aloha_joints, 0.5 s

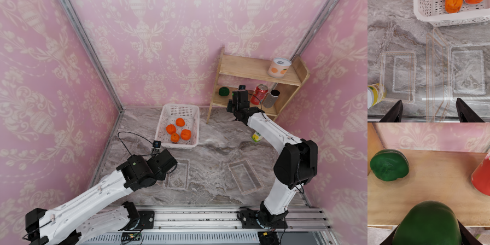R joints 15 108 93 -20 27 15, 537 -245 245, 82 -26 -50, -28 -96 4, 58. L joints -53 63 61 -75 -29 -42, 181 201 199, 51 13 -85, -8 -98 -19, 70. Camera -53 66 798, 63 0 -77, 0 -100 0
[-0.924, 1.096, 1.063, -1.311, -0.505, -0.730, 0.74, 0.257, 1.888, 1.623, -0.343, 0.471, 0.258, 0.60]

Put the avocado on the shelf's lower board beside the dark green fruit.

[-0.924, 1.096, 1.063, -1.311, -0.505, -0.730, 0.74, 0.184, 2.097, 1.909, -0.339, 0.413, 0.222, 0.53]
